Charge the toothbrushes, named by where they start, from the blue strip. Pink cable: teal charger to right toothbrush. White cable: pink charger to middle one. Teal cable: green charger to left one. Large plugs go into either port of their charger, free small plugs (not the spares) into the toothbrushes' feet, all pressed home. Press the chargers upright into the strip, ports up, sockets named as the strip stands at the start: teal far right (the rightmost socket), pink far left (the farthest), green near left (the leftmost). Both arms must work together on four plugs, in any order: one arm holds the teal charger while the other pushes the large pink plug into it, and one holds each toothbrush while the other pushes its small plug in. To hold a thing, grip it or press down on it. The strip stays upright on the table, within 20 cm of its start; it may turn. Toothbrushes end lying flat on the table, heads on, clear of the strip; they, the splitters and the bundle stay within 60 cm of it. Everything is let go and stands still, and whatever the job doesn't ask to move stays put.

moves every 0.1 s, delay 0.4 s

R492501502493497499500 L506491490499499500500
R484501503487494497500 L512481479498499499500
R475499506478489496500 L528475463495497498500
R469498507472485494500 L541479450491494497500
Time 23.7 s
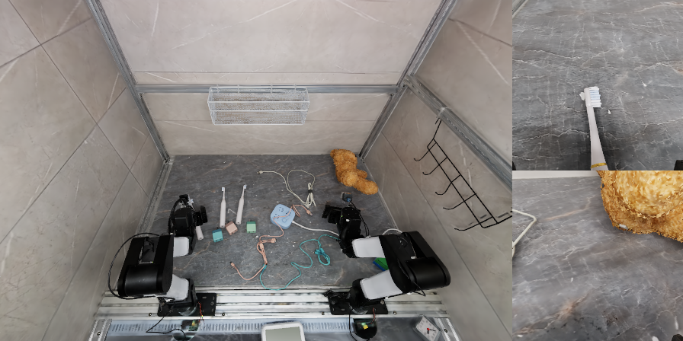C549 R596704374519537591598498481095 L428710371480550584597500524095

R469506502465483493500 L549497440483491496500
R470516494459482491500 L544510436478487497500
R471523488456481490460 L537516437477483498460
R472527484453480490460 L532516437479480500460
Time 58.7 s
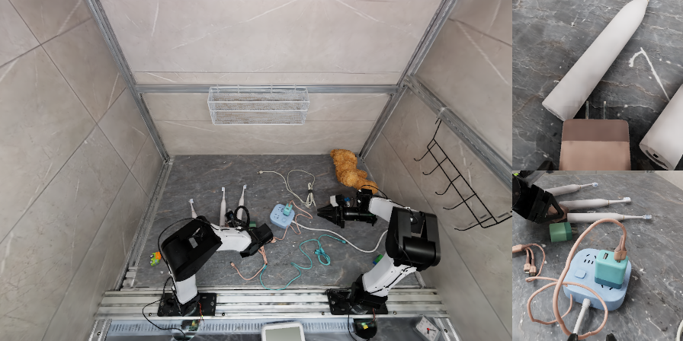C549 R567692358406528521521499598017 L476717351455561565581499558050

L501501500500500500460
L501501500500500500460
L501501500500500500460
hold
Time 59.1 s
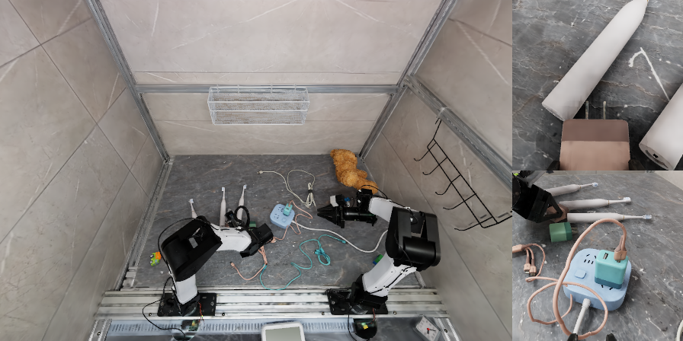C549 R567692358406528521521499598017 L476717351455561565581499558040

hold
hold
hold
L503485500498500498490
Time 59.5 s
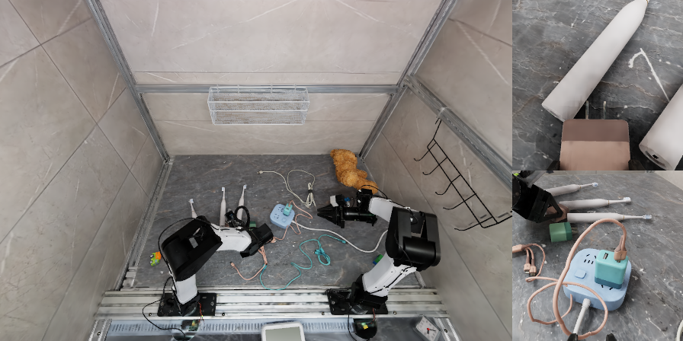C549 R567692358406528521521499598017 L476717351454561565581499558040

L504470502498500497490
L513455508490498488490
L519444513484495479490
L524449516477494473490
L525464511472495472490
L526482504468497472490
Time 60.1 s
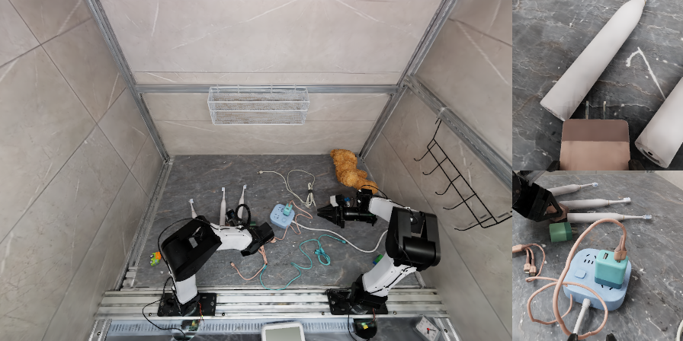C549 R567692358406528521521499598017 L477715352455564563581500558040

L529493501465498472490
L533499500465499471490
L537497500466498469490
L541495501467498467490
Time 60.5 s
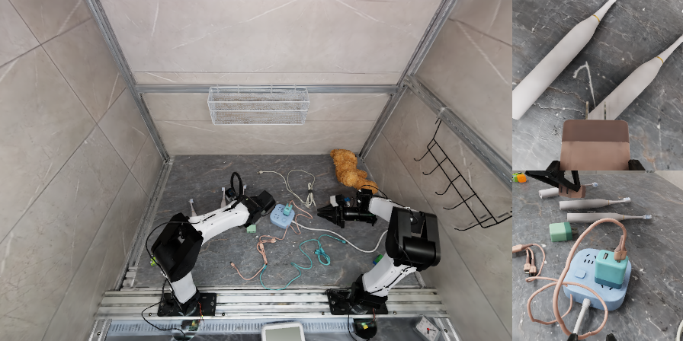C549 R567692358406528521521499598017 L486698362472583548573486566040

L544493501468497466490
L547494501468497466490
L550494501468496465490
L557496502468496465490
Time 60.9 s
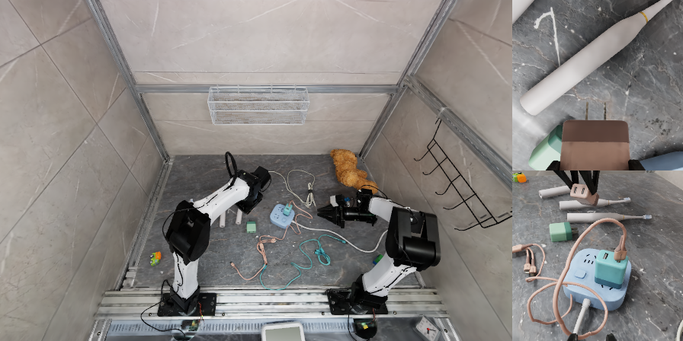C549 R567692358406528521521499598017 L495697369497598519565487575040

L563497502467495464490
L556497497474496473490
L546495491481497482490
L527488486487497490490
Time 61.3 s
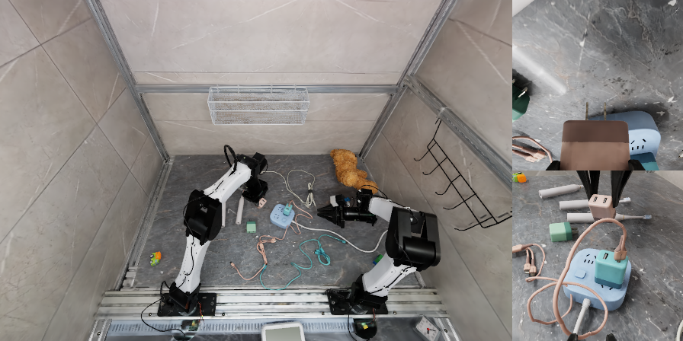C549 R567692358406528521521499598017 L508699376528596492558490581040

L516482488493498493490
L510483488495499495490
L506485491496499496490
L505486493497499497490
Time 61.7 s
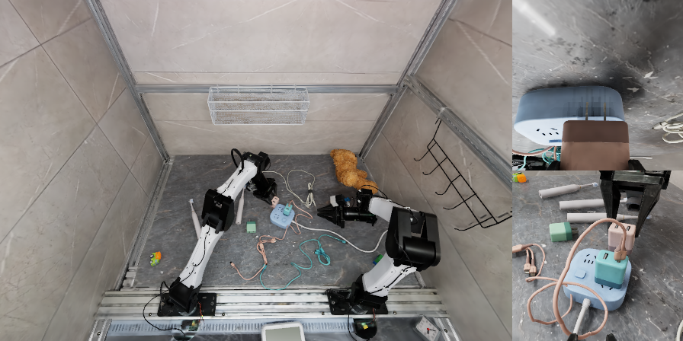C549 R567692358406528521521499598017 L522705380549584475553494585040

L505486493497499497490
L505487495498500497490
L504489496
L502493498
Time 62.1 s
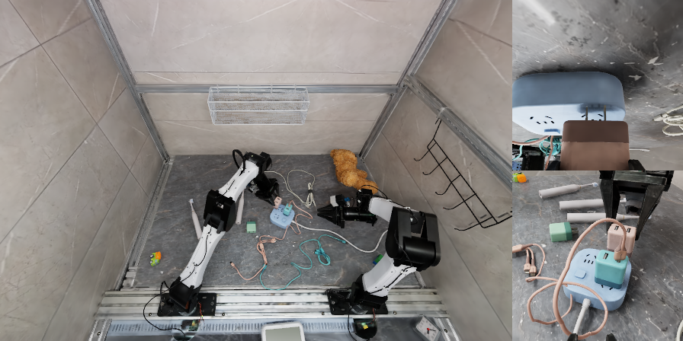C549 R567692358406528521521499598017 L525704379552581473552496585040

L500500498
hold
hold
hold
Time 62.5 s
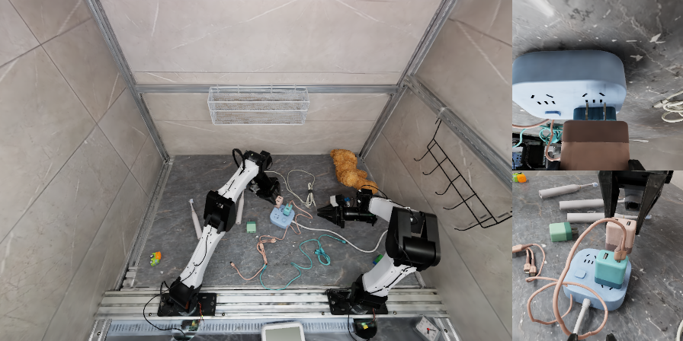C549 R567692358406528521521499598017 L526700377554579471551496586040

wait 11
L503502499
L506503497500499501490
L509503495
L510502494499499501490
L510496496
L506494500
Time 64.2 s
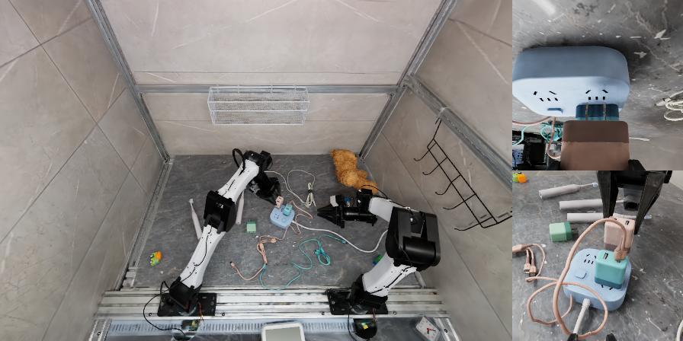C549 R567692358406528521521499598017 L526700377554579471551497586040

L505495501
L505496501
L505496501
L503496500
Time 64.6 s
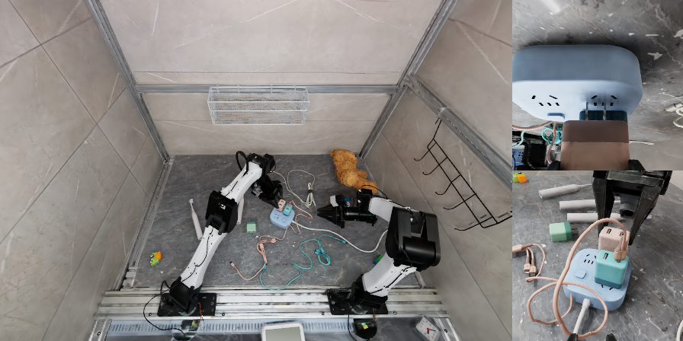C549 R567692358406528521521499598017 L529702374553579468552500586040

L501495501
L500495500
L500494500
L500495500
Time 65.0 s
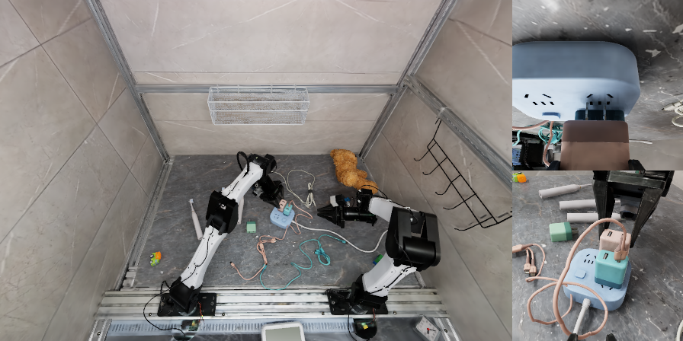C549 R567692358406528521521499598017 L530703374554578469551499586040

L500494500
L500494500
L499494499
L499494499
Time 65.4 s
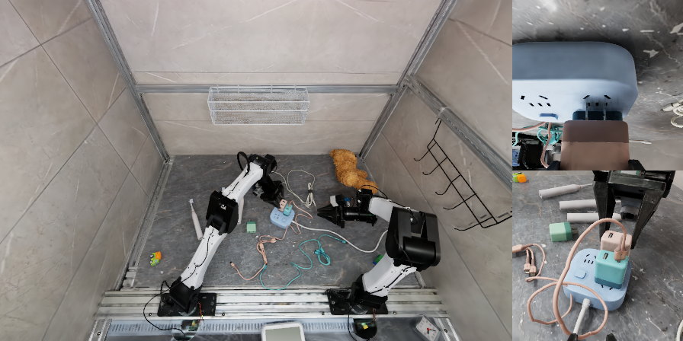C549 R567692358406528521521499598017 L530703375554578469551499586040

L499495499
L500496500
hold
hold
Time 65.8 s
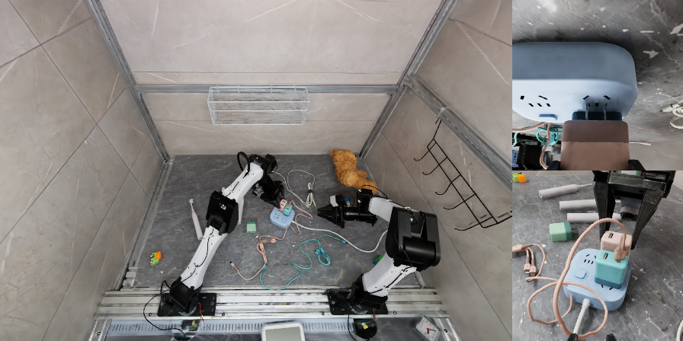C549 R567692358406528521521499598017 L530703374553579470551499586040

hold
L501500500
L502499500499499500490
L502499500
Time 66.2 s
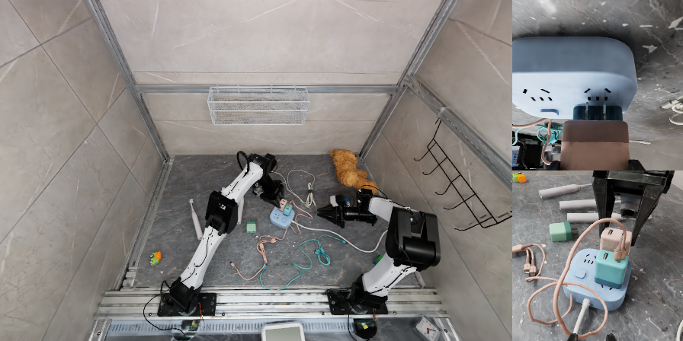C549 R567692358406528521521499598017 L530702374553579470550498586040

L502499500
L502502501
L502506501
L502509501
L502511502
L502510502500500500490
L502512503
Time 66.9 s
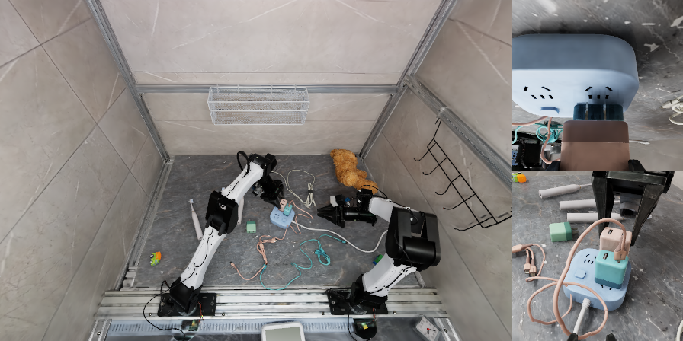C549 R567692358406528521521499598017 L530701374553579470550499587040

L502512502
L501511501
L501510501
L501510500
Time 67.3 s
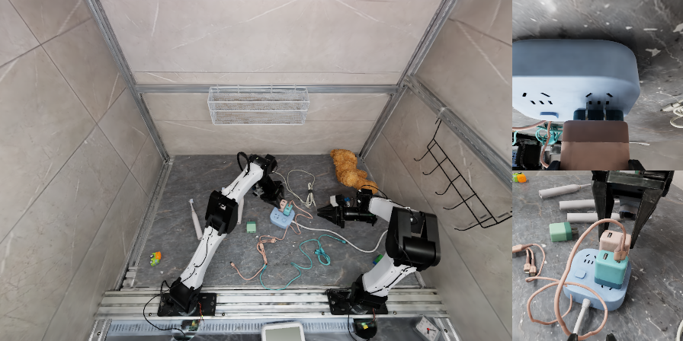C549 R567692358406528521521499598017 L530703374553579470550499587040

L501509500
L501509500
L501508500
L501507500
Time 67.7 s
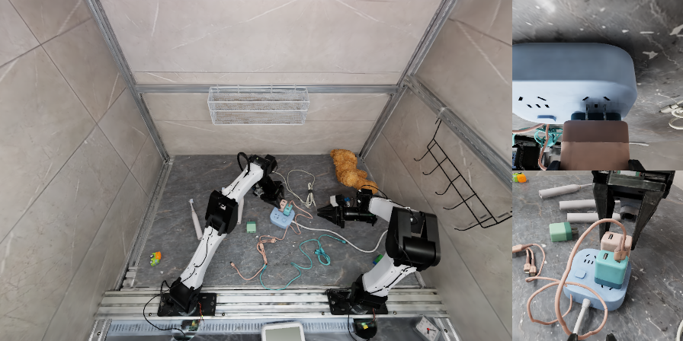C549 R567692358406528521521499598017 L530703375554579470550499587040

L501507500
L501507500
L501507500
L500507500
L500506500
L500504500
L500502500
hold
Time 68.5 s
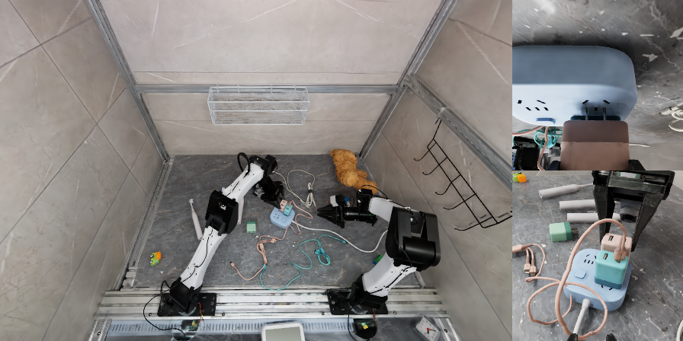C549 R567692358406528521521499598017 L531704375553579471550499587040

hold
L499505500499500501490
L498508500499500502490
L496512500499500504490
L494517500498500505490
L492523500498500508490
L489530500498500510490
L489529500498500510490
L487534499497500511490
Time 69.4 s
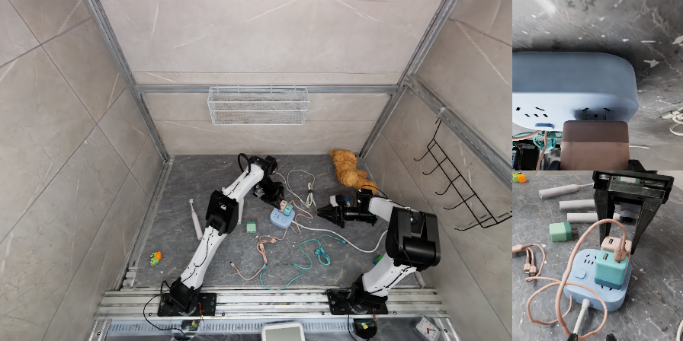C549 R567692358406528521521499598017 L531705375553579470550499587040

L485538499497500513490
L483541499497500514490
L483541499497500514490
L482543498497500515490
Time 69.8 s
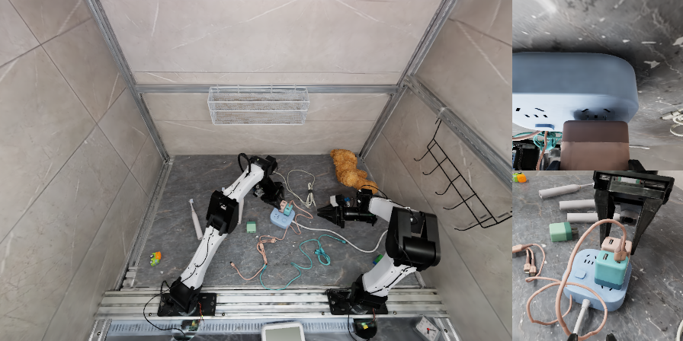C549 R567692358406528521521499598017 L531705375553579470550500587040

L481545498497500515490
L480544498498500516490
L478546497497500517490
L477548497497500518490
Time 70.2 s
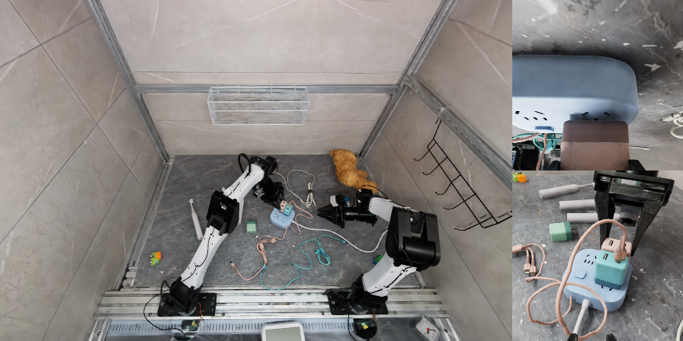C549 R567692358406528521521499598017 L531706375553579469550501587040

L477548497497500518490
L478548497497500518490
L478548497497500518490
L478548497497500518490
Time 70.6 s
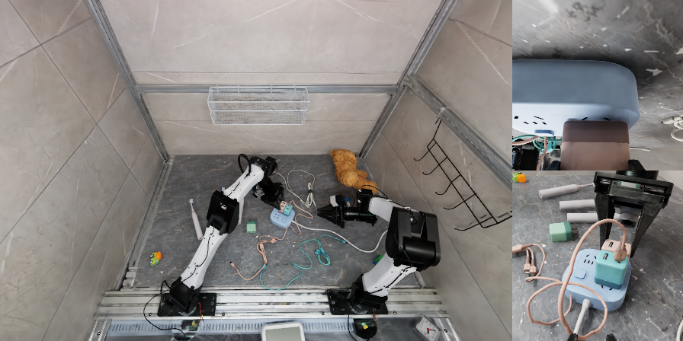C549 R567692358406528521521499598017 L531707375553579469550501587040

L478548497497500518490
L478548497497500518490
L478548497497500518490
L478548497497500518490
L484535498498500513490
L490521499499500508490
L495508499500500504490
L501495499501500499490
L501496499
L500497500
L499497500501500500518
L499497500501500501518
L499497500501500501517
L499497500
L498497500
L498497501
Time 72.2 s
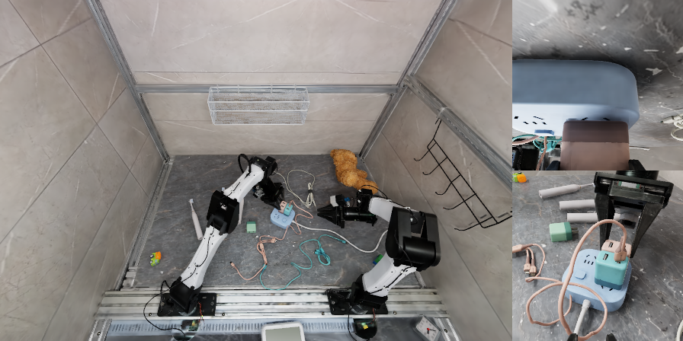C549 R567692358406528521521499598017 L531707375553579469550501587048

R493501514500501499500 L494491503
R486502527499501498500 L490484505
R476503547499503495500 L485475508503500498500
R470505562499504493500 L481473509504500496500
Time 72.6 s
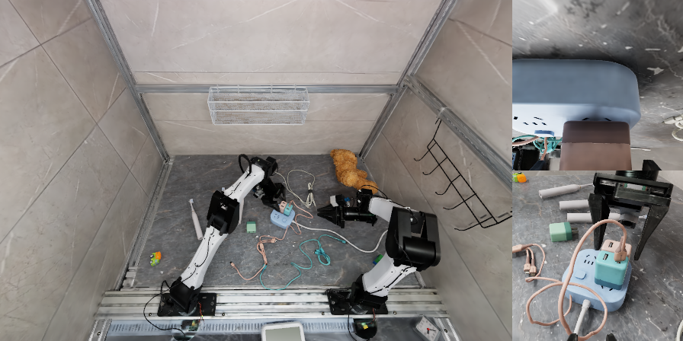C549 R567692358406528521521499598017 L531707374553579469550501587057

R468505577499507492500 L471481503506502499500
R469506584500509492500 L467480498509504502500
R470507584499511492505 L469476490520510506500
R469507582499511492505 L474474489531515508500
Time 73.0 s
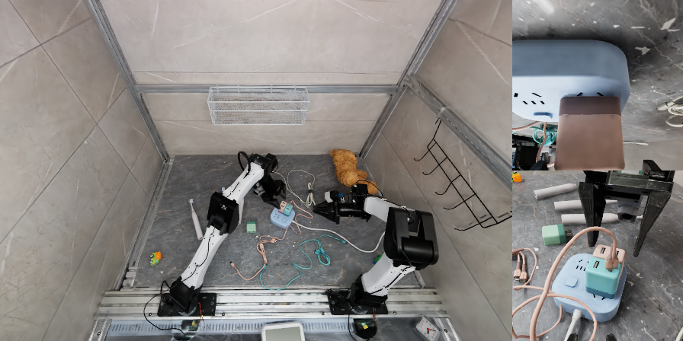C549 R563692362406529520521501598017 L531702375553579471550498587057

R469508581499511492500 L475479487536518512500
R468509579499510492500 L480483488539520513500
R468512577499510492500 L483489490540521515500
R468515574498510491500 L482493491540520516500
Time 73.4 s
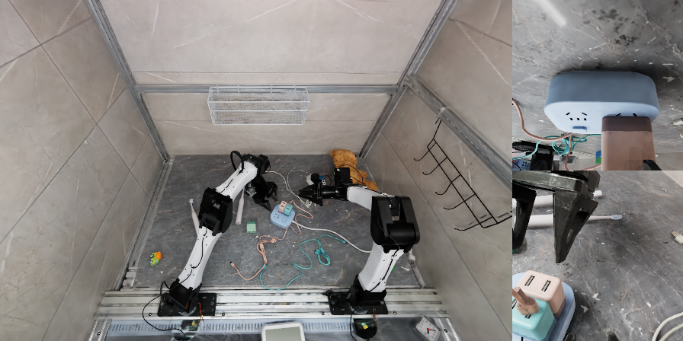C549 R551694383409537521523501597019 L521703373548582470551501586057

R469522570496510491500 L481493494540519516500
R469527568495509491500 L482491496541518516500
R478532551494508492500 L483490497541518516500
R486536533494507494500 L484489497541518516500
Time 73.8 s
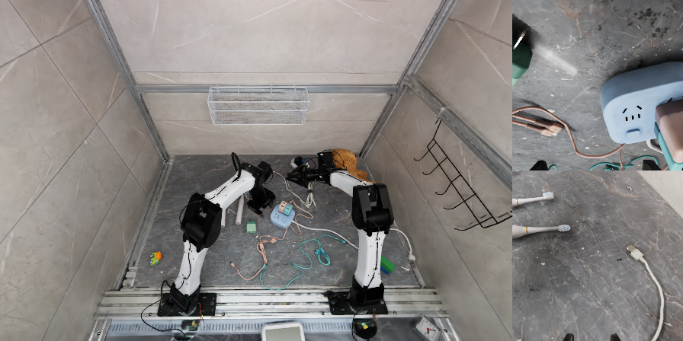C549 R539695411415543528531498595022 L513700361529595490570486570057

R495532513493505495500 L485488497541517515500
R499521507496504497500 L485488497540516515500
R499511506499503498500 L487487497541516515500
R498506506 L488487498541516515500
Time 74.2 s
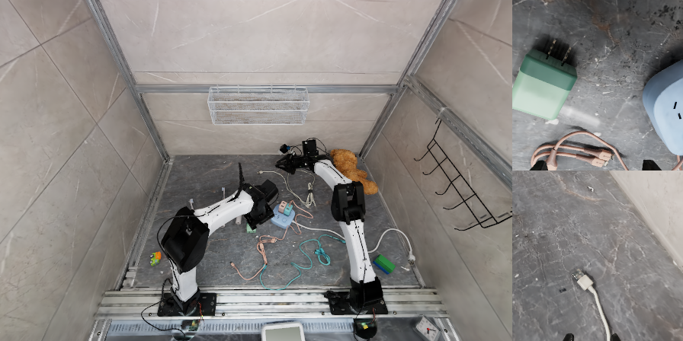C549 R529699431419549533536496593022 L507702351511598516586482548057

R497505506 L489489498541516515500
R497505506 L489490498540515515500
R497504505 L494491503534510510500
R497503505 L498491507527506505500
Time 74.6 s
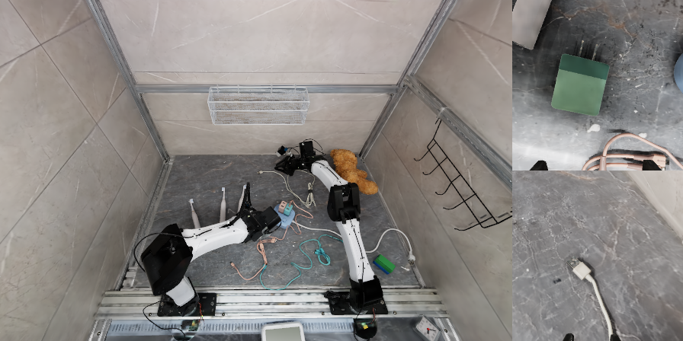C549 R529705432422553532539501592022 L501705341501589545596487523057

R498502504 L502486513520502500500
R499501503 L503484513514500498500
R500499502 L504484511510500498500
R500498501 L503487508508500498500
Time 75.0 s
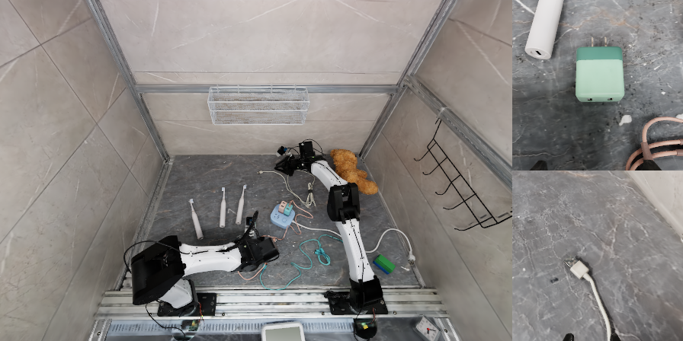C549 R529705433423554533540500592022 L497709335498573568600501502057

L501489506506500499500
L501490506506500499500
L500491504504500499500
L500493503503500499500
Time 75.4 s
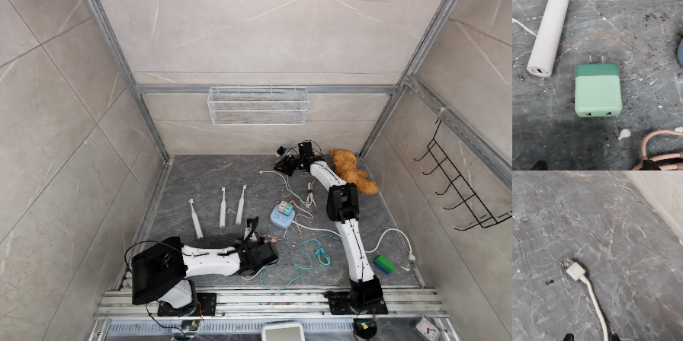C549 R528706434423554534540499592022 L497708337498566575600501501057

L500495501
hold
hold
hold
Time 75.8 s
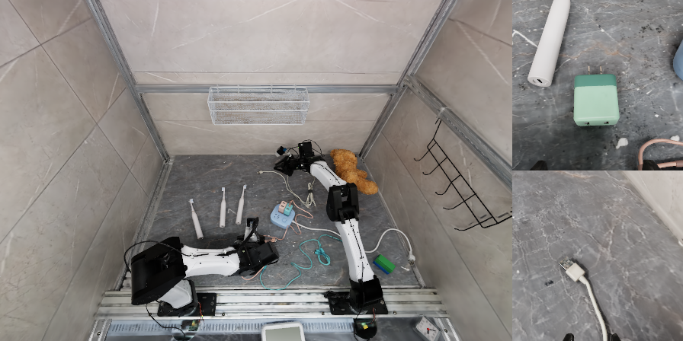C549 R528706434423553534540499592022 L497706338499563578600501501057

hold
R491510505500501500500 L500508508500498500500
R482521510500502500500 L500516516500497500500
R483522509 L500516515
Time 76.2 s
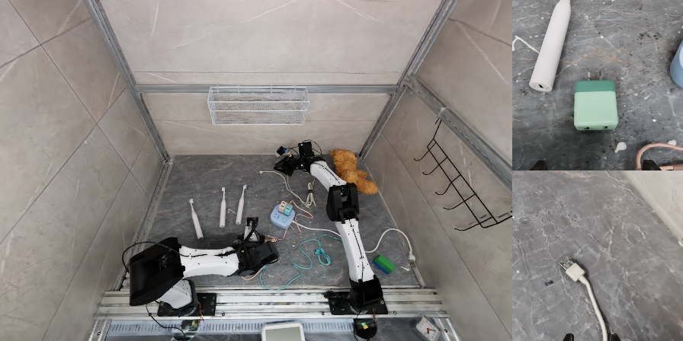C549 R528706434423553534540499592022 L497705339499562579600500501057

R481528507498503500500 L500519516499497501500
R484525508498504500500 L502516516
R486518513500505500500 L503516517499498499500
R491512511501504500500 L503513513
R496511506 L504515509
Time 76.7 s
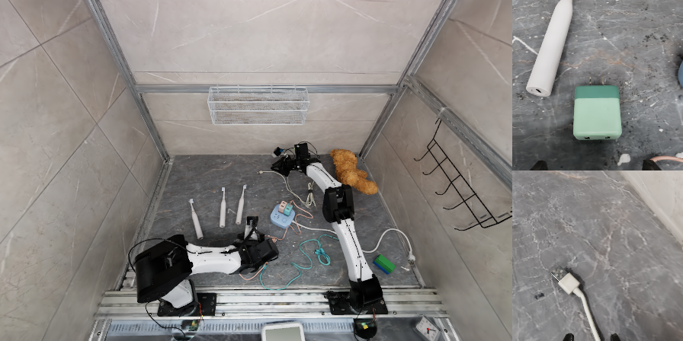C549 R524711436423553535540498591022 L497708342497561579600500503057

R500512502 L505516507
R501509502 L503516505
R501511501 L502516505497501499500
R501511500 L502515505497501499500
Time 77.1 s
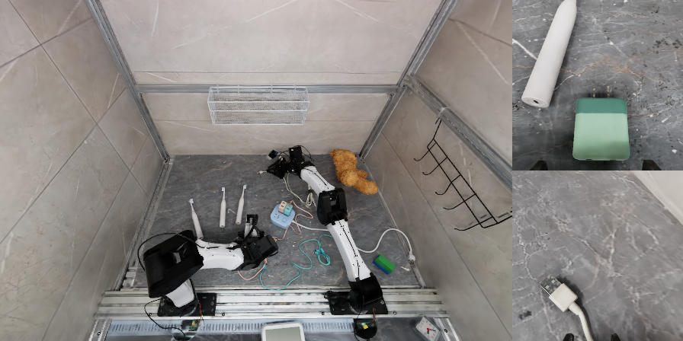C549 R519717438424553537543499590022 L497711346495560580600501506057

R501511499 L502516505
R501511499 L502515504497501500500
R501513499 L502513502
R501514499 L502510502
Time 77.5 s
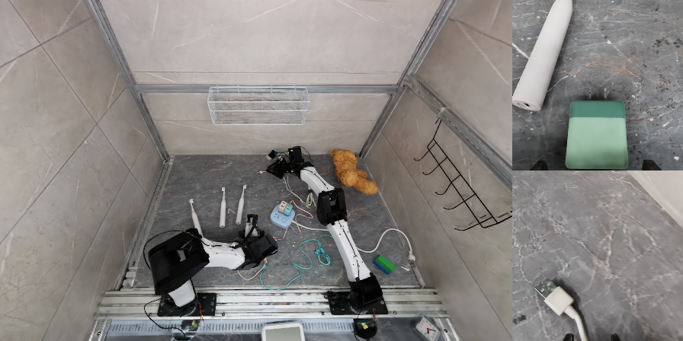C549 R519717439424552538544498590022 L497714347495560580600500506057

R501514499 L501509501
R501513499 L501509501497500500500
R501510499 L500509500497500500500
R500507499 L500510500497500500500
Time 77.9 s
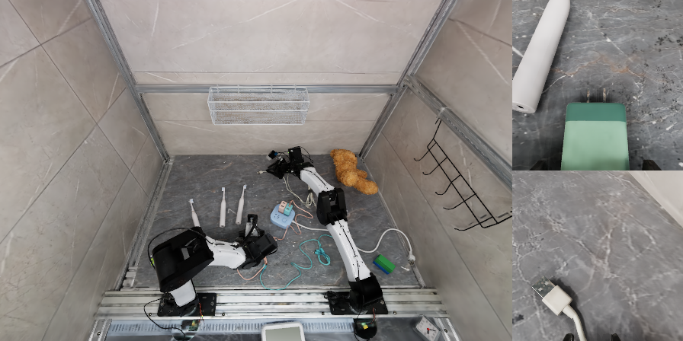C549 R519718439424552539544498590022 L497716348495560580600500506057

R500506499 L501507500
R500506499 L501504500
R501505499
R500504499
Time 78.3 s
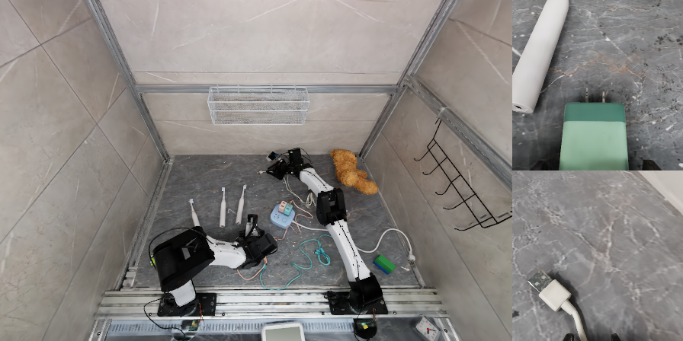C549 R519720439424553538544498590022 L497716348495560580600500506057

R500504499
R500503499
R500503498
R500503498
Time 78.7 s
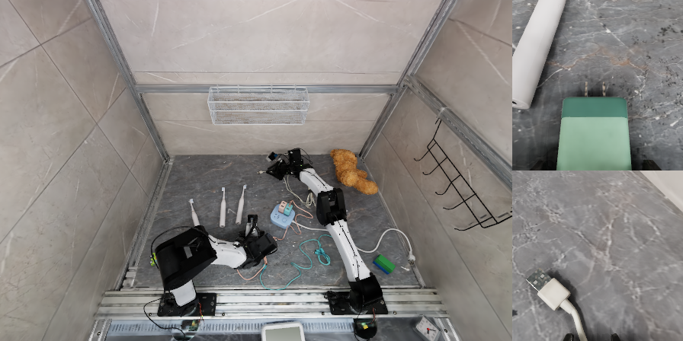C549 R519720439424553538544498590022 L497718348495562578600501505057

R500503498
R501503498
R501503498
R501503498
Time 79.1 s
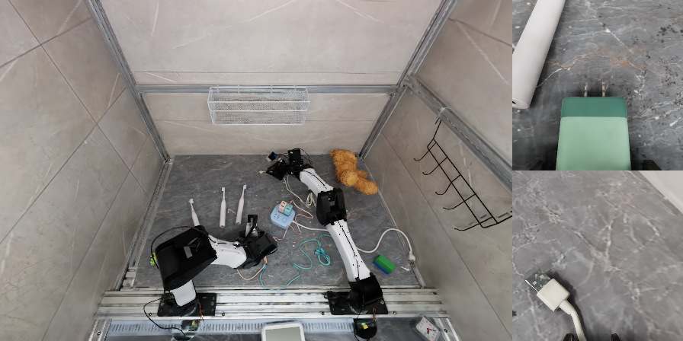C549 R519720439424552539544498590022 L498718348496562578600500505057

R501503498
R501503498
R501503498
R501503498
R501503498
R501503498
R501503498
R501503498498500499479 L500499501500500500460
R500502498498500499479 L500499501500500500460
R502502501500501499493 L501500501500500500460
R503502503 L501499500500500500461
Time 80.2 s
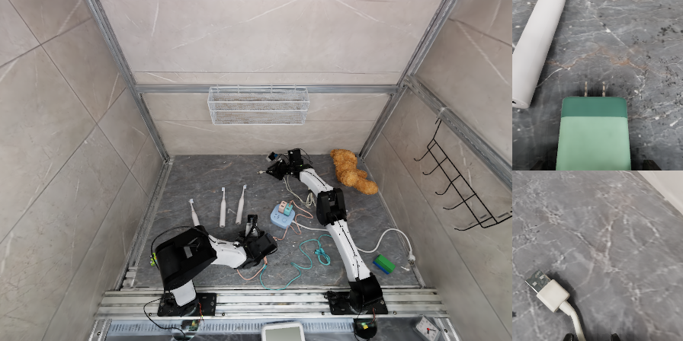C549 R519720439424552539544498590022 L498718348496562578600500505057

R503502503 L501499500500500500461
R503502503
R503502503
R503502503
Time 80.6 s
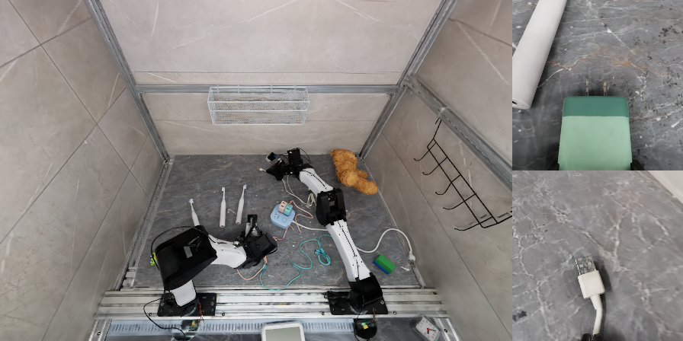C549 R518720438424553537543500590003 L497718348495562578600500506040

R503502503
R503502503
R502502503
R502502502
R503502502
R503495499501502500499 L501484501
R503488495501503500499 L501469501499500499490
R506488489500506500499 L503455504489494492490
